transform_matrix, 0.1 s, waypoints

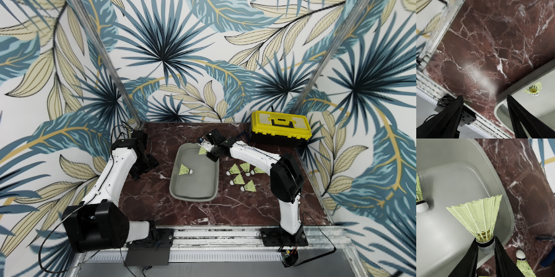R 402 25 98, 42 26 -87, 81 -54 23, 26. L 256 342 155, 7 11 -99, 70 -72 -3, 73. Camera -43 58 798, 62 -2 -78, -1 -100 2
right matrix: 0.405 0.811 0.422 0.402 0.803 -0.537 0.260 0.025 0.437 0.234 -0.868 0.098; gripper: 0.026
left matrix: 0.713 0.698 0.071 0.256 0.690 -0.716 0.110 0.342 0.127 -0.029 -0.991 0.155; gripper: 0.073

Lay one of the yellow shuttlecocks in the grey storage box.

right matrix: 0.205 0.895 0.395 0.417 0.854 -0.361 0.375 0.068 0.478 0.261 -0.839 0.103; gripper: 0.012
left matrix: 0.703 0.700 0.124 0.262 0.690 -0.714 0.117 0.344 0.170 0.003 -0.985 0.158; gripper: 0.074
